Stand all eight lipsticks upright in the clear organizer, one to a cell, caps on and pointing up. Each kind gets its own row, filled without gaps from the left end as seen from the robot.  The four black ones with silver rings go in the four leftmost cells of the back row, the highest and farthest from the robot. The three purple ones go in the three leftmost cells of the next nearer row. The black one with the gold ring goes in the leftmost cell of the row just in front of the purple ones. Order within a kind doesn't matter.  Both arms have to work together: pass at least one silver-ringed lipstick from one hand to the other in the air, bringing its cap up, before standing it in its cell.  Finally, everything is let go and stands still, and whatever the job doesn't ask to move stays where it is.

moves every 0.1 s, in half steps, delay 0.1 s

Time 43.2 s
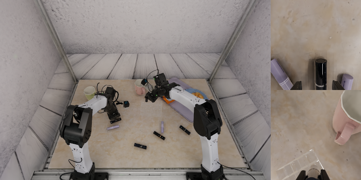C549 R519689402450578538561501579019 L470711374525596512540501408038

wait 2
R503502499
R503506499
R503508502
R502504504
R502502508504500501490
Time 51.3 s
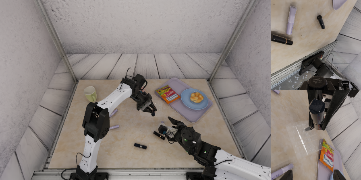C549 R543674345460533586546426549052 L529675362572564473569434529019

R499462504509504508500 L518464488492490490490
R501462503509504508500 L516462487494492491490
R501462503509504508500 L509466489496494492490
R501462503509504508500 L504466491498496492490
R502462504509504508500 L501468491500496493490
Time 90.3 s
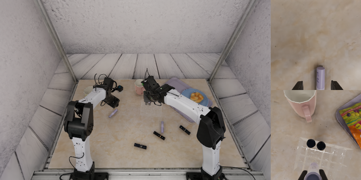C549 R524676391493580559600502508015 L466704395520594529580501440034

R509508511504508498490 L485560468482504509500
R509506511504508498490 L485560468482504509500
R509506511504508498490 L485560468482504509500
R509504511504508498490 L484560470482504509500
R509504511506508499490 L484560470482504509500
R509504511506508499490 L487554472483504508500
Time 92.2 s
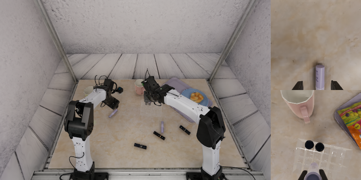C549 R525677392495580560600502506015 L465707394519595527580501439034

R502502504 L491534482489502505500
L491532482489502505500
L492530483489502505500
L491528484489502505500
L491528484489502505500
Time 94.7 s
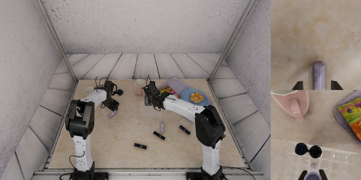C549 R527689394496578563600503503015 L464711392517596522579501438034

R497502505 L499502497
R498502506504500505490 L499502497
R498506506504500505490
R499514504
R498514503
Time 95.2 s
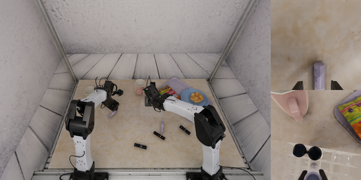C549 R527691395495576564600505503015 L464711392517596522579501438034

R496516502500498500490
R496520502
R497518501
R498512499
R499506497
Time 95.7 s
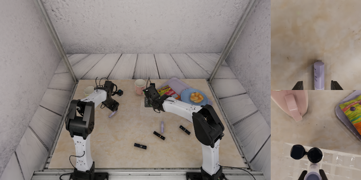C549 R527694396495576564600505502015 L464711391516596522579500438034

hold
hold
hold
hold
hold
hold
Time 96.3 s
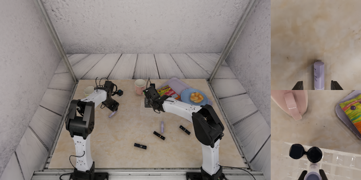C549 R527695396495576564600505502015 L464711391516596521579500438034

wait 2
R497504501498498499490 L501512503501500498500
R497512501 L499526504504500498500
R488522497495496497490 L501542503
R478532493494492494490 L501552503
R478536493494492494504 L501548503
R482528495496494495500 L501538506503500499500
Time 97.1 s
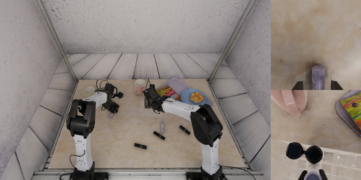C549 R527698395496578563600503503015 L464717391516596521579500438034

R488512499498496499518 L499532502500500500488
R498502506500500500518 L496530499497500501488
R498490506502500501512 L496528495496500499471
R497480505503500502500 L497528491496500499477
R493454503508498506500 L500516493496500499485
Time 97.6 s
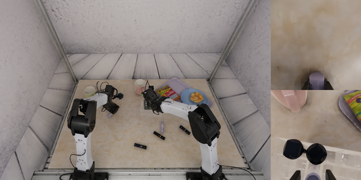C549 R526700395496578562600502504032 L464720392516596523578501438016

R493430503512498511500 L501506498498500499485
R494400501517498514500 L503492499499500497485
R496374499522498517500 L503478499502500497490
R497390498519498515500 L503478499
R499398490522486507505 L503452502508500496490
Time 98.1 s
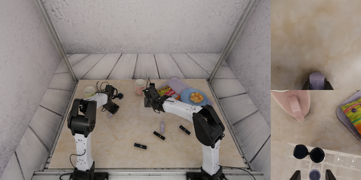C549 R526691396493574567600506504032 L464720392516596523578501438015

R501408481526476498505 L503428502515500496490
R504408464532466492514 L505406503511490483490
R503396459536460493511 L507388504508478474490
R503396449540458493510 L509388501497470465490
R500402445542456494505 L512390501491464460490
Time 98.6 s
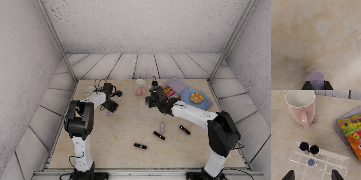C549 R529679390485565574598502519048 L463712391519595524581499441015

R500424435542454494500 L518392495486462460490
R495436427542454494500 L523392487483462457490
R492446422542452494500 L528392483480462458490
R489446423544452495500 L529390481478460457490
R484446430543456497500 L533390479477460458490
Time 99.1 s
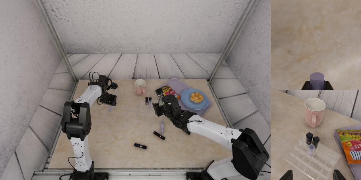C549 R534673376470552580590489542052 L465697392533592521589477461015

R483448436540460498500 L537394477474462459490
R476446446537464498500 L541398474472462460490
R474446452532466499500 L545402472469462460490
R470442458529470500500 L550412471466464461490
R468442462526472501500 L557420468462464463490
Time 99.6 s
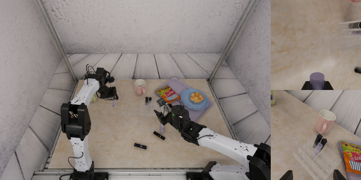C549 R534669365455539580579476556052 L471681391546587517589456486015

R468448472521478502500 L563432467459466463490
R472456481515484503500 L570442467457468464490
R474462492509488504500 L575454466453468466490
R472462498508490506500 L576456469453468466490
R473460504508492506500 L578458470452468468490
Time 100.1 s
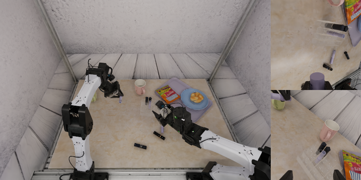C549 R530665362449534579574470561052 L481671387558581510580441514015

R472458506507494507500 L578458470452470468490
R473458504507494507500 L578462473451470470490
R477458502507494507500 L578464473451470470490
R480462501506494506500 L578468473449472471490
R481464499506494506500 L578468473450472474490
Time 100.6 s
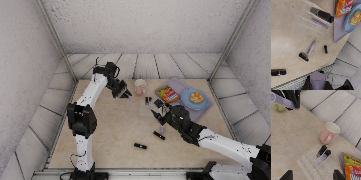C549 R528664363448534578573470561052 L495666383568573501566438542015

R481468499506494506500 L559472484464480478490
R484470499504494505500 L554470488467482481490
R485472497504494505500 L549470492469482482490
R485470497506494506500 L549470492469484482490
R485472497506494506500 L540476491475488483490
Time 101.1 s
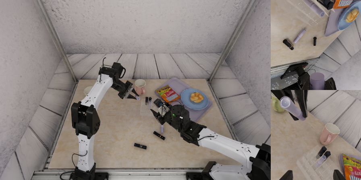C549 R528663363448534579573470561052 L504664380574567494555445563015

R485472497504494505500 L537476491478492486490
R485470497504494505500 L532476492483492486490
R485470497506494506500 L532476492484494487490
R485472497504494505500 L531476489486494488490
R485472497504494505500 L528476490486496488490
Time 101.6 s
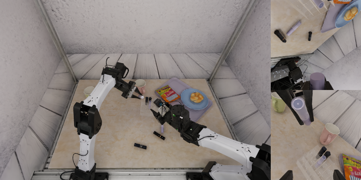C549 R528663363448534579573470561052 L509663379577563492549449571015

R485472497504494505500 L530476491486496488490
R485472497504494505500 L526476493488496489490
R485472497504494505500 L521478494491498492490
R486476496504496505500 L516480494494498491490
R491488496 L511482495496500492490
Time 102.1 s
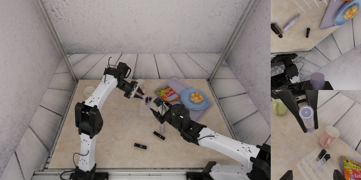C549 R527660363447532578573470562052 L512662378578562490547452574015

R495496497 L509484494496500492490
L510484492496500492490
L510484492496500492490
L509484494496500492490
L510484492496500492490
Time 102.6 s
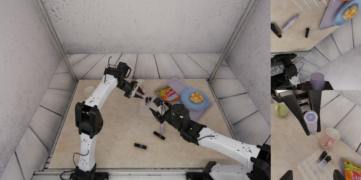C549 R526660363446531578572470562052 L512661378578561491546452575015

L510484492496502492490
L510484492496502492490
L510484492496502492490
L510484492496500492490
L510484492496500492490
L507486493497500493490
L506488494499502494490
L506488494
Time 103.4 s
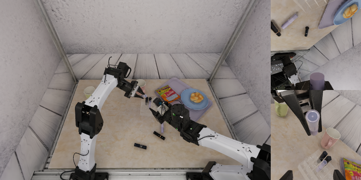C549 R526660363446531578572470562052 L513661378579560490545453575015

L506488494
L506488494
L506488494
L506488494
L506490494
L503492495
L502496497
L501496498
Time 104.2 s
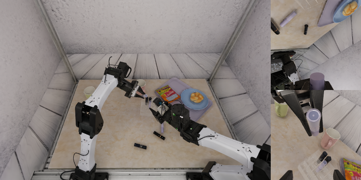C549 R526660363446531578572470562052 L514660378580559489545452575015

hold
R486484510503502499500 L498492499
R471470522506504499500 L497488498
R460464531506504499500 L497488498
R466476533502504497500 L497494498
R476488529501506496500
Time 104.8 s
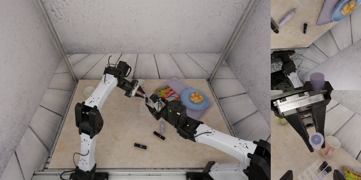C549 R520653366444527578572470562052 L514658377580559490545451575015

R487500520499504494500
R490506515497504493500
R493510514496504492500
R492510516496504492500
R493512514496504492500
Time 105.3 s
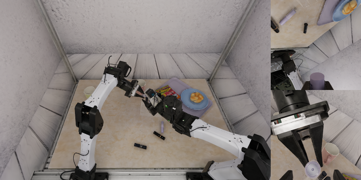C549 R516649370444525579573470561052 L514658377580559489545452575015

R495516511494504491500
R496518509494504491492
R496518509494504491492
R500522507496504492479
R502524504496504492484
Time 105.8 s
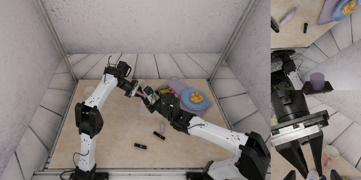C549 R514647371444525579573470561041 L514658377580559489545452575015

R505524503496502492491
R505524503496502492500
R505524503496502492500
R505524503496502492500
R505526503496502492472
R506526502496502492472
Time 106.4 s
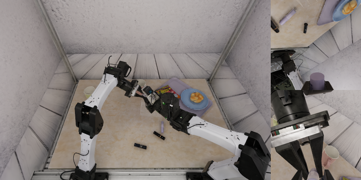C549 R513647371445525579573469561022 L514658377580559489545452575015

R504524501494502494485
R503524499494500494485
R503524499494502494485
R503524499494502494490
R503524499494502494490
R503524499494502494490
R503524499494500494490
R503524499494500494490
R503524499494500494490
R503524499494500494490
R503524499494500494490
R503524499494500494490
R503522499494500494490
R503522499494500494490
R503522499494502494490
R503522499494502494490
R503522499494500494490
R503522499494500494490
R503522499496500495490
R503522499496502495490
R503522499496502495490
R503522499496500495490
R503522499496502495490
R503522499494502494490
R503522499496500495490
R503522499496502495490
R503522499496502495490
R503522499496502495490 L500488500503498499520
R503522499496500495490 L499478502506500499520
R503520499496500495490 L497478501506500499517
L499478502506500499500
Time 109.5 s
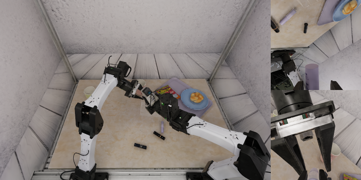C549 R514651371446530579572468562016 L514658377580559489545452575034

R502480501504500505490 L481472504
R499476502506500506490 L462460506
R499474502507500507490 L446466483
R498470503509500508490 L437490458
R496470502508500510490 L449510450
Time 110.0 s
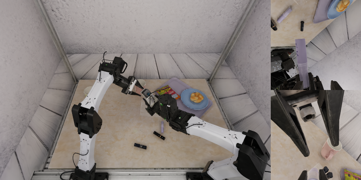C549 R514654371447533578572468562016 L508652377581558492544449574034

R496468502508500510490 L471500447515512503500
R496468502508500510490 L485492454537524503500
R496468502509498508490 L491504456544532505500
R496468502509498508490 L492514461549536509500
R496468502508500510490 L494522465551538510500
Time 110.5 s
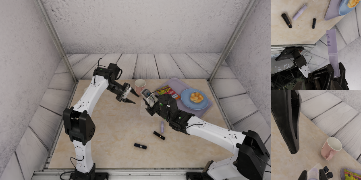C549 R514654371447533578571468562016 L503654366579560488551446567034

R498468503508500510490 L494526465553540511500
R498468503508500510490 L492526468554540512500
R496468502508498510490 L492524468554540512500
R496468502508498510490 L493524471554540512500
R496468502509500508490 L493526471553542511500
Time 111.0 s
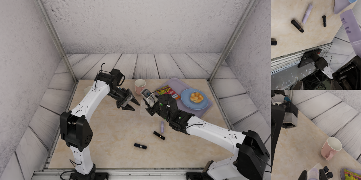C549 R514654371447533578571468562016 L503660358573567485567436538034

R498468503509500508490 L493530474553542511500
R498468503509500508490 L492532476551544510500
R496468502508500510490 L494532477551544510500
R496468502508500510490 L493530478551544510500
R498446513501510510490 L494530479551544510500
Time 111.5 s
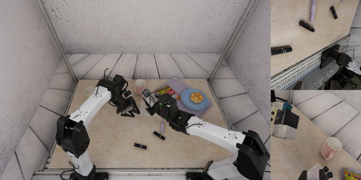C549 R514654371447534578571468562016 L502666350566573483575434504034

R501422524492522512490 L494530479549546509500
R501398539486532514490 L495532482549546509500
R506388545482540517490 L494534484548546510500
R514418555477544513490 L494534487547546509500
R517454562472544510490 L496534488547548509500
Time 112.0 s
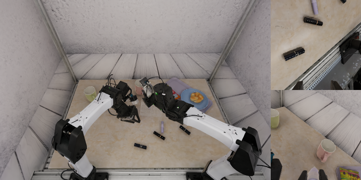C549 R512641377457538582580474554016 L503673343558579482573439469034

R518506560468544508490 L495534489547548509500
R520538557467546507490 L495536489545548508500
R524558547468548508490 L495536489545550508500
R523556542472550510490 L496534492545550508500
R521554533477550513490 L497536493543550507500
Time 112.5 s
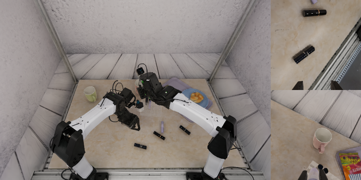C549 R511647387478556579591482538016 L503681338550585482561451438034

R521548530478550514490 L496536495543550507500
R518550527480550516490 L495536497542550506500
R517550525480550516490 L497536498542550506500
R517554521481548514490 L497536501542552506500
R518556519482546512490 L497536501541552508500
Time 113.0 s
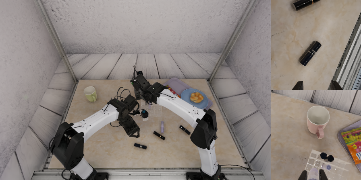C549 R512663392497571571598489516016 L502689333542589483540466415034

R524546521488538507490 L498536503539552507500
R531536525493532503490 L498536503539552507500
R530518527501522503490 L497538505536552507500
R524504528507516504490 L498540506536554507500
R517492525510512507490 L499540509536554507500
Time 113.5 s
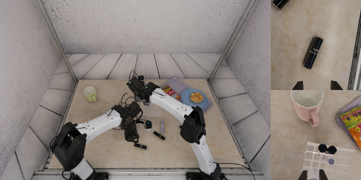C549 R514676393509578561599488501016 L502696330534593486511482402034

R513494523510508507490 L499544509535554509500
R509488523510508507490 L496548509531550508500
R507480522512508508490 L497548512527544510500
R504472522512506508490 L497544512522536510500
R503472521512506508490 L498540513517524507500
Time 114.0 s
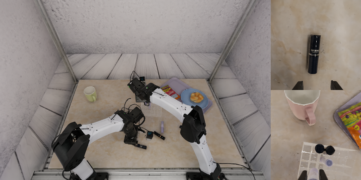C549 R516679394510579560599487500016 L502704329528596491482496402034

R503472521512506508490 L498534513511514505500
R503472521512506508490 L498532513509508504500
R503472521512506508490 L499530512507504504500
R503472521512506508490 L498530511507502504500
R503472521512506508490 L501530510507502504500
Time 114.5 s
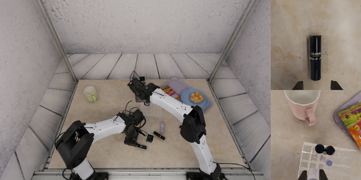C549 R516679394510579561599487500016 L503708329527596492475499403034

R502472518512506508490 L499526509507502504500
R503476514510506507490 L499520509507502504500
R500478507508504506490 L497514508505502503500
R499480504507502504490 L497512508504502505500
R499482502 L496512507504502505500
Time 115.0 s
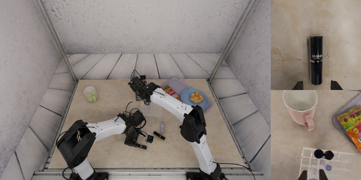C549 R516678396510577563599489497016 L503710329527596493475500403034

R499484502 L494512506504502505500
R500484500 L496512507504502505500
R500484500 L494512506504500505500
R500484500 L496512507504500505500
R500484500 L494512506504500505500
R500484500 L494510506504500505500
R500486500 L494512506504500505500
R500484500 L494512506504500505500
R500486500 L494510506504500505500
R501486498 L494510506504500505500
R501486498 L494510506504500505500
R501486498 L494510506504500505500
R501486498 L494510506504500505500
R501486498 L495510504
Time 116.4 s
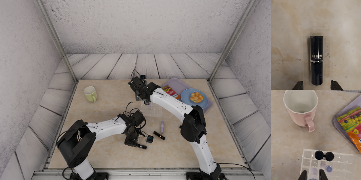C549 R516677397510576564599490497016 L503711330527596494474501403034

R501486498 L498508503
R501486498 L499506502
R501486498
R501486498
R501488498
R501488498
R501488498
R501488498
R501490498
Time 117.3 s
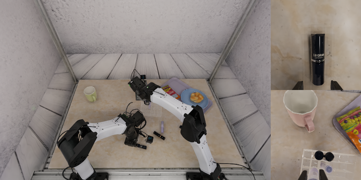C549 R516677397510576564599490496016 L502712330525597495474501403034

R501490498
R501494498
R501496498
R501496498
R504500501
R508506503498502499490
R509512504
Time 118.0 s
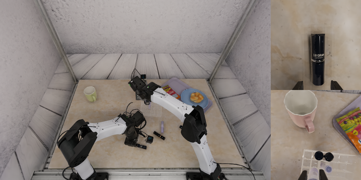C549 R516676397509576565600491496016 L502712330525597495474501403034

R513516506
R511520505
R508524503
R503522502
R499520502
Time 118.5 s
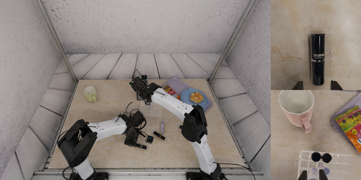C549 R518679397511576564599490495016 L502712330525597495474501403034

R501518503
R501518503498500499490
R502520501
R502522501
R502528501
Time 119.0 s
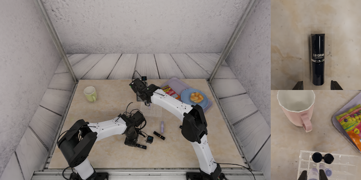C549 R518681398511576564599490495016 L502712330525597495474501403034

R503528502
R503526502
R503526502
R503528502
R503526502
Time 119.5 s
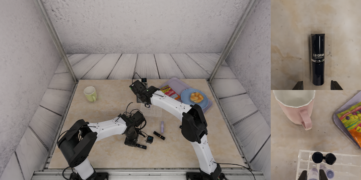C549 R518685398511576564599490495016 L502712330525597495474501403034

R503524502
R503520502
R503516502
R502514504
R504516505500500500490
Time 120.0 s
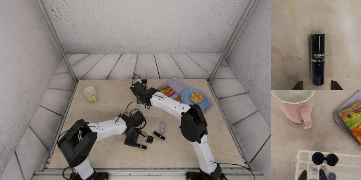C549 R518688398511576564599490495016 L502712330525597495474501403034

R501510503
R500504500
R497494498
R495490497
R493484496
